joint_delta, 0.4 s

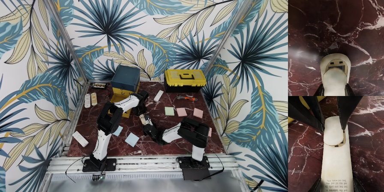R joints 61 109 37 30 32 25, 270 1 13, 75 29 -60, 36 -93 1, 44. L joints -35 121 91 -51 5 -58, 347 38 41, 5 -17 -98, 37 -91 17, 28. Camera -113 76 901, 60 -6 -80, -3 -100 5

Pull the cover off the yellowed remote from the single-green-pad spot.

R499498502499503501456 L472594697307441479493
